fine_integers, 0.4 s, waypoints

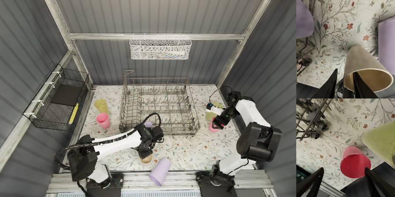R 295 -379 127, 8 11 -99, 70 -72 -2, 93. L 131 98 93, 3 6 -100, -87 -49 -6, 35. Camera -118 68 884, 63 -1 -77, -2 -100 0
29458,-37908,12669,-28411,-11522,-1767,9309,13112,9756,9350,-26559,15512,27,3462

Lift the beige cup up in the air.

28822,-37667,14229,-28390,-11664,-1690,9400,13465,9405,9444,-26664,15559,-298,3388
